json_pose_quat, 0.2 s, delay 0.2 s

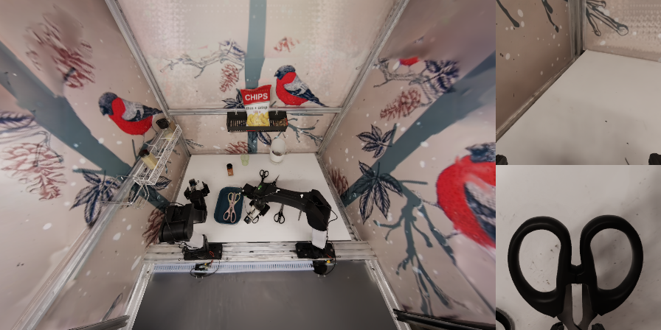R 194 -4 76, -1 0 -100, 67 74 -1, 16. L 354 396 117, 88 43 -20, 43 -90 -3, 86. Camera -120 59 894, 64 0 -77, -1 -100 -1
{"right": {"position": [0.194, -0.004, 0.076], "rotation": [0.003, -0.359, -0.933, 0.004], "gripper": 0.016}, "left": {"position": [0.354, 0.396, 0.117], "rotation": [0.152, -0.758, -0.161, -0.614], "gripper": 0.086}}

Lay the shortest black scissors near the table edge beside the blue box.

{"right": {"position": [0.159, 0.032, 0.036], "rotation": [0.001, -0.004, -1.000, 0.006], "gripper": 0.000}}
